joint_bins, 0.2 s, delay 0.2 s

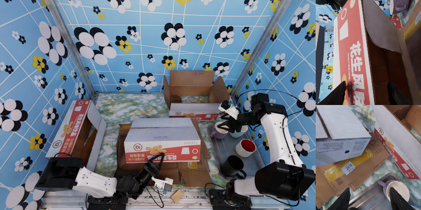R joints -13 81 83 -77 -40 -67, 295 -261 263, 34 58 -74, 86 -51 -1, 59. L joints -92 62 4 68 -53 108, 124 47 218, 77 -63 9, 17 7 -98, 62. Camera -124 62 886, 64 1 -76, 2 -100 1

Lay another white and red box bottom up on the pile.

132 126 126 132 130 131 164 120 123 134 84 125 88 243
